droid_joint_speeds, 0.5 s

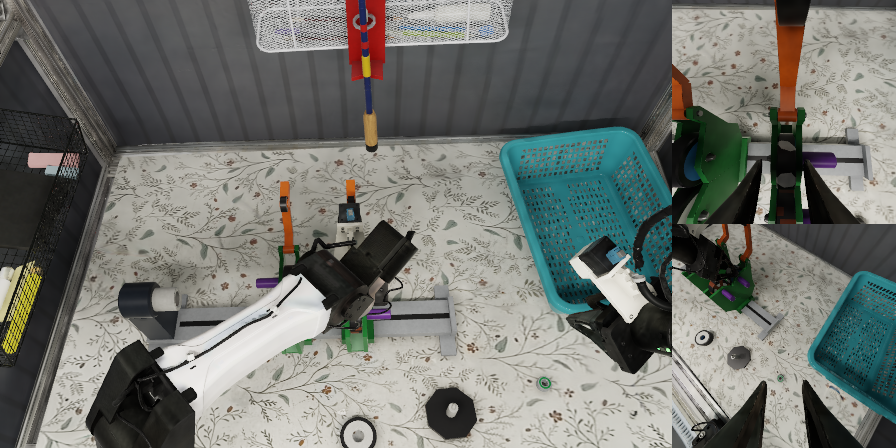R joints -18 64 67 -66 -34 -49, 260 -279 248, 49 44 -75, 67 -75 0, 36. L joints -46 112 91 -46 -25 -42, 370 26 142, 55 4 -83, 3 -100 -2, 40. Camera -16 -7 924, 53 7 -85, 2 -100 -7

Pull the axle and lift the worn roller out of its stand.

[0.00, 0.00, 0.00, 0.00, 0.00, 0.00, 0.60, 0.00, 0.00, 0.00, 0.01, 0.00, 0.00, 0.70]
